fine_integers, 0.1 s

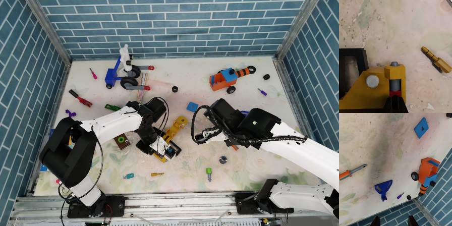R 233 -168 185, 57 -11 -81, 79 35 50, 31. L 190 81 48, -23 -26 -94, -76 65 1, 8. Camera -100 31 833, 51 0 -86, -2 -100 -1
23323,-16760,18547,14953,20766,3429,3136,19022,8092,4847,11832,-25552,2016,831

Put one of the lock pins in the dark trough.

23321,-16761,18544,14929,20778,3404,3172,18378,7414,4841,11790,-25466,2191,0
